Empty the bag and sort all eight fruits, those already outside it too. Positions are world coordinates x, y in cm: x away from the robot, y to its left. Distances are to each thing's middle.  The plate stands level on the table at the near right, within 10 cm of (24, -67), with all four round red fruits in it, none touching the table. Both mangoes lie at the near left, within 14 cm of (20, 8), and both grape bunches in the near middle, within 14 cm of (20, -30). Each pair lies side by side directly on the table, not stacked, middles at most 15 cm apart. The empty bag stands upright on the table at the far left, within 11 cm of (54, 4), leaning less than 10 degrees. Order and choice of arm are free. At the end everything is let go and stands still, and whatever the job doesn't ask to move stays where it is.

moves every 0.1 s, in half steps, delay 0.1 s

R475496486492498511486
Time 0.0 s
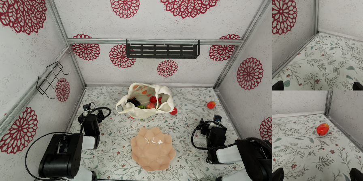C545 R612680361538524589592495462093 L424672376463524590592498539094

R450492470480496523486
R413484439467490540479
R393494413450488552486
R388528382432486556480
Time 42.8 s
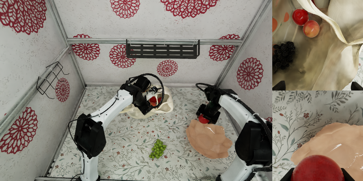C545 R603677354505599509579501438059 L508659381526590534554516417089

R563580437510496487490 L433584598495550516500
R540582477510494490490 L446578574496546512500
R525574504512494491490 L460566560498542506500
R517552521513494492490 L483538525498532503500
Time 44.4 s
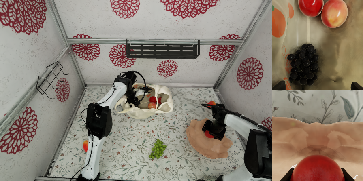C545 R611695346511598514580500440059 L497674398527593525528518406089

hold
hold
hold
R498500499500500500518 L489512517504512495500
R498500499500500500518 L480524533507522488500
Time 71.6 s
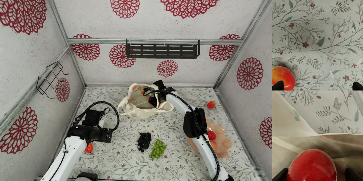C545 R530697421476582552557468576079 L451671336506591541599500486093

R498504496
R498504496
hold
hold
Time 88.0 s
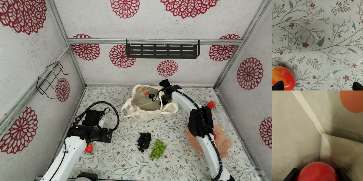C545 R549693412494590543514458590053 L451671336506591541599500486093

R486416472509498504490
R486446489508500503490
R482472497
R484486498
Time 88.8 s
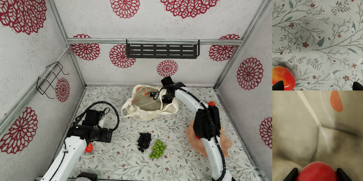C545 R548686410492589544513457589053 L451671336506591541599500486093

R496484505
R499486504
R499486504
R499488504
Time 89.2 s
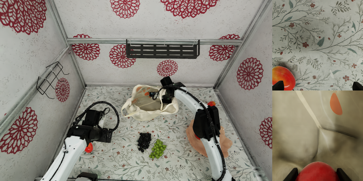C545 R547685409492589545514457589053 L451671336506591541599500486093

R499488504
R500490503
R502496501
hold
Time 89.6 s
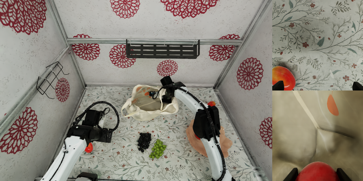C545 R547684410492589546514456588053 L451671336506591541599500486093

hold
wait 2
R480490480498500503490
R459480458495500506490
R429460421489500512490
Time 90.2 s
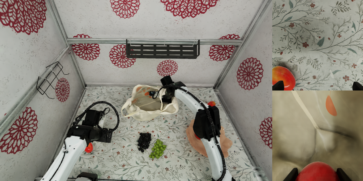C545 R546682409491588546515455588053 L451671336506591541599500486093

R407450391483498515490
R407442368479498517490
R416442356477498517490
R458442350473498515490
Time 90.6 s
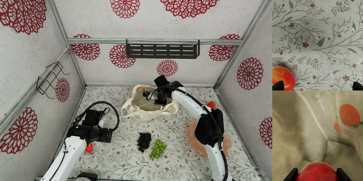C545 R530669392483589543515459590053 L451671336506591541599500486093

R488440348473498512490
R535456348472496511490
R568472351473494509490
R602514366470496510490
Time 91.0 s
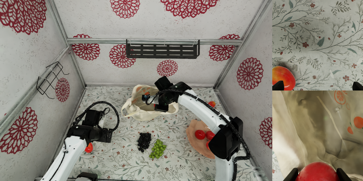C545 R532656368475590535515468593053 L451671336506591541599500486093

R619542387470498510490
R627568406470500510490 L512502524492494497486
R623576415474500511490 L524506548485488496486
R616572417478504513490 L541510594480480493478
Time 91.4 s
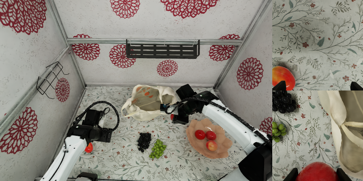C545 R559663348474594523524483596053 L453672340506593536599498488077

R613566418479506514490 L553518626474472491485
R613564418480510513490 L560520646482468491477
R614568416479512511490 L562518653487466490484
R598584421479508511490 L567524644490466493492
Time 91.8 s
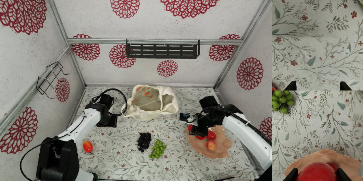C545 R578670337473594521535490593053 L462677361506597524600494498051

R580598428480506513490 L571532635489466494500
R535600451483496512490 L562534600487470498500
R505594476492490511490 L551532572486474499500
R484572498498488509490 L523522530489482502500
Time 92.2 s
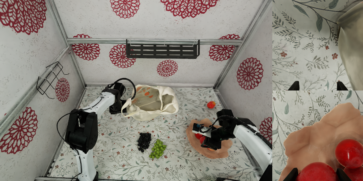C545 R590685328472595516542497591053 L475682384507597522599490512050

R483562502498490509490 L504512505490486503500
R486542502497494508490 L493508490492492504500
R487530498494494508490 L493506492494494505500
R486524492491494508490 L494506495495496504500
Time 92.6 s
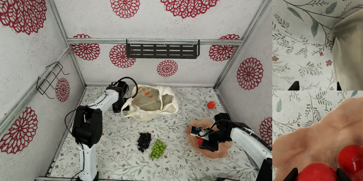C545 R590689330472594518541494591053 L475683384506598520598490515050

R485524486488494509490 L495504496495496504500
R485522483488494509490 L497506498
R485522481488494509490 L497508498
R486518482490494507490 L497508498
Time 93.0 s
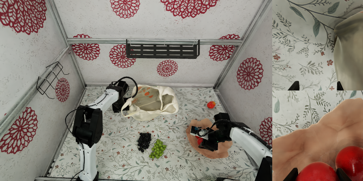C545 R589690330471594517540496592053 L475683383505598519598492517050

R490512487494496505490 L498504499
R495504494
R496502495
hold
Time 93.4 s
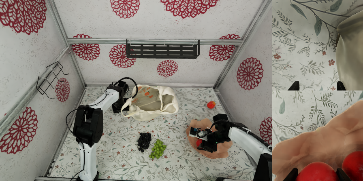C545 R588692329468594515538499592053 L474683383504598518598492517050

R501502496
R501502496
hold
hold
hold
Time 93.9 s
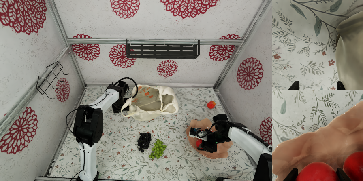C545 R588692329468594514538499592053 L474683383504598518598492517050

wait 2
R502500501498500499518 L513506515500498500500
R502498501498500499518 L527514533497494500500
R502498501500500500516 L531532539496494499500
R503494502 L527548531494492501500
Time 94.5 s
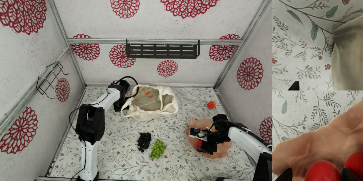C545 R588692328468594513538500592070 L478685389505598519598492518050

R504480501 L513556510494494501500
R507466500 L505552506
R513434502503506500500 L504542505
R522406507506514499500 L503544502
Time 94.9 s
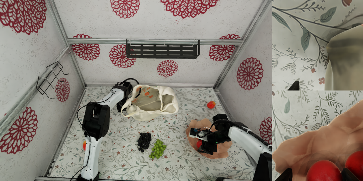C545 R588690328468594511538502592070 L480692391504598517598492520050

R530406520509540502500 L502544501
R532424524508564506500 L501544498
R532450527507582510500 L500532497
R532460534510590510500 L499520494
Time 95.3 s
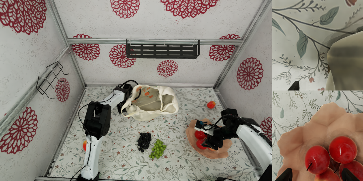C545 R593678330471593522558499581070 L480697391504598517598492521050

R539460545516596509500 L499514494
R547462551518600506500 L498512493
R559464548518602506500 L499512492
R566460548521604506500 L497512490
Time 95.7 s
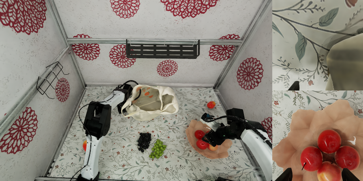C545 R597673335481590539590500544070 L480698392504598517598492521050

R574456544525604504500 L499510492
R580452543526602502500 L499506494
R575454540526590499500
R569456535524578498500
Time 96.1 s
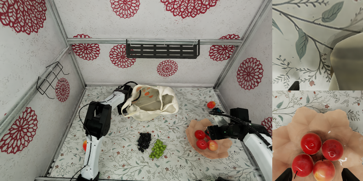C545 R604669339496588548600501507070 L480699391504599517598493521050

R553462530521554496500
R539464525519536495500
R530466523518522493500
R524466521519514492500
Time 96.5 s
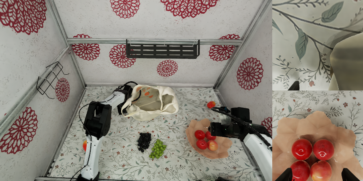C545 R608669340504587549599503488070 L480699391504599517598493521050

R523466523519512492500
R521466521519510492500
R518472519515508494500
R512482514509506494500
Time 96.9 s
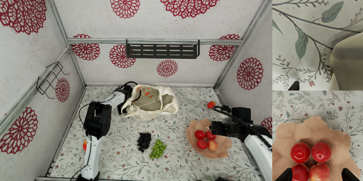C545 R609666342507584554599501484070 L480699391504599517598493521050

R507488510505502496500
R504490505
R500494503
R499496502
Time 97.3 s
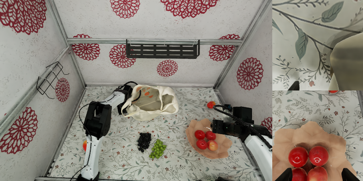C545 R610665343510583555599500483070 L480699391504599517598493521050

hold
hold
hold
hold
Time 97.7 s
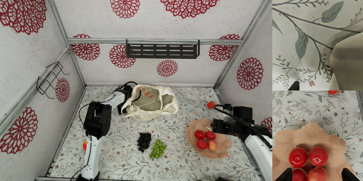C545 R610664343510582556599500483070 L480699391504599517598493521050

hold
L500500500500500500460
L500500500500500500460
L500500500500500500468
L500498500500500500489
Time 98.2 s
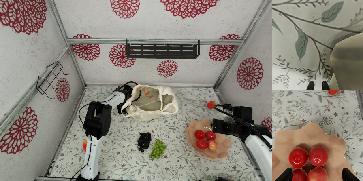C545 R610664343510582556599500483070 L480699391504599517597493521002

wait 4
L483496499499498502499
L468492499500496500499
R510506520502510497500 L438488496500490500499
R520510543503520492500 L405484493500484500499
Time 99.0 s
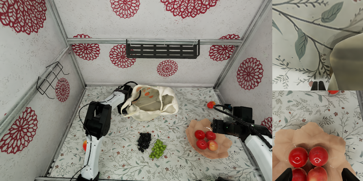C545 R611665343510583555599500483070 L479699390505598517597492522002

R540522583506536489500 L374482494500478500499
R556528615508548486500 L362478496501476498499
R568534635512556484500 L362480496503478500499
R573532641516560482500 L367480497503478500499
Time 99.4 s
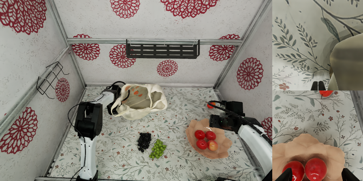C545 R616671356522584550595494468070 L457698389502599515593492536002

R574534644518558483500 L370484499506480499499
R572536643518556483500 L370486499504480501499
R569538638517552485500 L371488497504480501499
R562540630517550485500 L376490498504480501499
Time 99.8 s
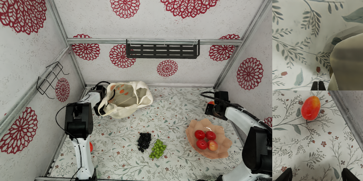C545 R626679379540580545584489446070 L435698389500599516587492548002

R550534606515542487500 L397494500503484502499
R539530580514536488500 L416496501503488502499
R524520541510526490500 L441498505503492502499
R515512517508518493500 L454502508503494502499
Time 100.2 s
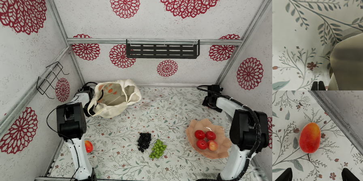C545 R632683395550575543574489433070 L421698387498599516582493556002

R508510503504512495500 L470502510
R506510502502508497500 L482502511
R506510502502508497500 L486502512
R503512502501506496500 L489502512
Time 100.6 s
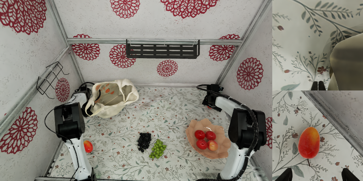C545 R633683395552574542572489431070 L419698387498599516582493557002

R503512502500506497500 L489502512
R502512501 L488504509
R502506501 L491502506
L495502504
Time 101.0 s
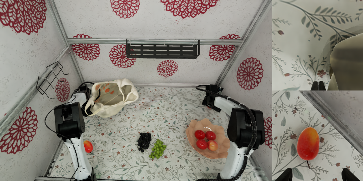C545 R633685395554574541570488429070 L418698388498599517582492557002

L496500502
hold
hold
hold
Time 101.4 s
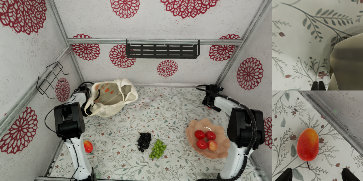C545 R633684396554573541570488429070 L417698388498598517582492557002

R507510523501506498500 L500500500500500500539
R515520547504514495500 L500500500499500502539
R525542559504518495500 L502498501498500499525
R530564550501518496500 L504496501
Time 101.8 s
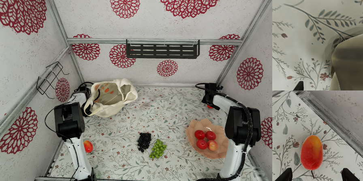C545 R635686404557571541566490426070 L416699388496599516582494558039

R531568526498514499500 L506492502
R532562511498508499500 L507492498
R526542505 L506478495
R528526506 L506464495
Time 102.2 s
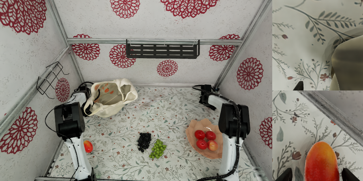C545 R637697407559572537563488423070 L416698388496599516582494558039

R522514504 L505420486
R516510502 L504378478
R511506498 L505364461
R510506497 L503364447506500499500
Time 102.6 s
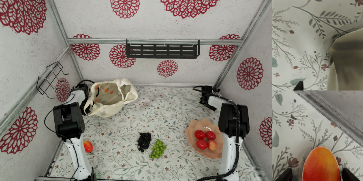C545 R639698408559571538562490422070 L416687387496599515581495558039

R511506496 L506408449
R511506496 L507452465
R509508494 L509484479
R506508495 L510492487
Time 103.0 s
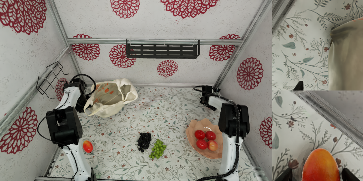C545 R640698408560570538562490422070 L416677382495599516581494558039

R501508496 L507492490
R498506496 L508492493
R498506496 L506492495
R498504496 L505492496
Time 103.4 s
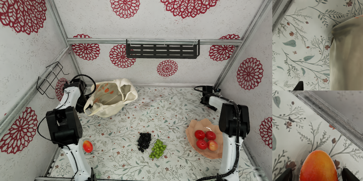C545 R641699408560570538562489422070 L416677381496599516581494558039

R498504496 L505492496
R498504496 L502492497
R498504499 L501496498
R498502499
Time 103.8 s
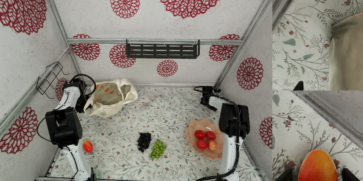C545 R641699408560571538562489422070 L417675381496599517581493558039

hold
hold
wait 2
R499498502500500500460
R499498502500500500460
